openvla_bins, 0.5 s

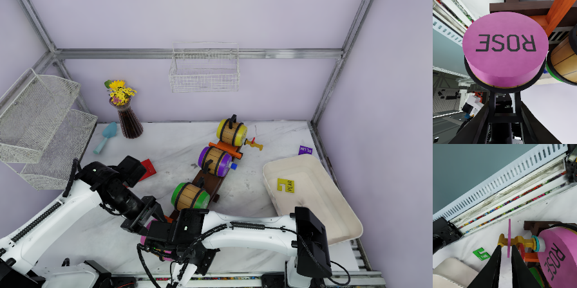R -61 342 676, -3 68 73, -88 -36 30, 14. L -163 245 673, 61 71 36, 45 -68 57, 44. Camera 884, 0 -64 -77

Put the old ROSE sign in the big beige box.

128 137 136 130 127 130 36 128 128 128 128 128 128 0
